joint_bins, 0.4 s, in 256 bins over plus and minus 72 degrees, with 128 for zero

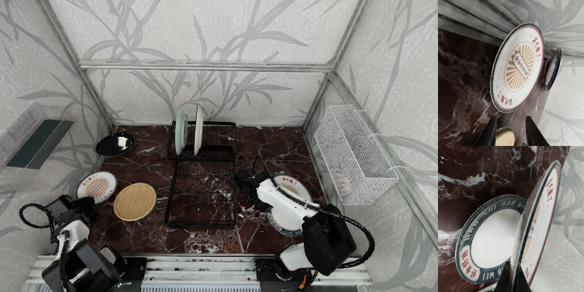R joints 32 82 52 -68 42 10, 229 -293 113, 27 -61 -74, 31 -68 67, 5. L joints 48 57 19 -7 22 -71, 226 462 74, 71 25 -66, 61 23 76, 32. Camera -128 -59 883, 64 0 -77, 1 -100 1

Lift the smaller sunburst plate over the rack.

136 133 130 121 125 141 0 128 128 128 128 128 128 84
